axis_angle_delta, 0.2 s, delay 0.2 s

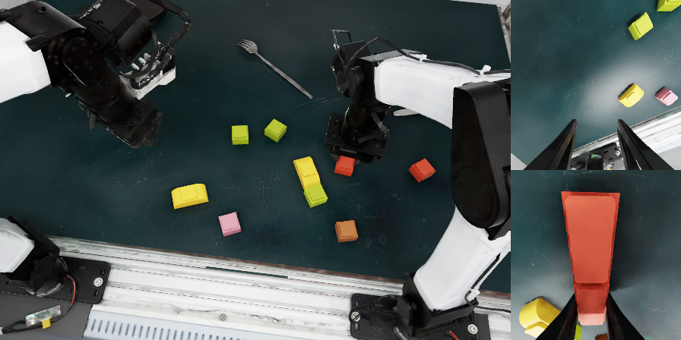R 286 -190 18, 0 0 -100, -15 -99 0, 31. L 230 175 134, 16 -9 -98, -49 -87 0, 54. Camera -106 -56 700, 45 5 -89, 12 -99 1

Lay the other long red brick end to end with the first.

right position: -0.5 -0.2 0.4; rotation: -0.37 0.92 -0.13 0.4; gripper: 0.0
left position: 0.0 0.0 0.0; rotation: 0.65 0.72 -0.23 0.1; gripper: 5.4
